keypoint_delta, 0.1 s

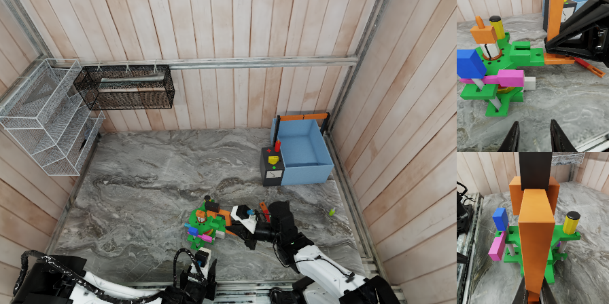R -17 765 317, -91 30 28, 31 5 95, 12. L -81 789 216, 28 42 86, 95 0 -31, 32. Camera 903, -2 78 63, 100 3 0

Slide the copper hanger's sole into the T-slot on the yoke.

R499491504502489515495486492 L500500500504500499495500501
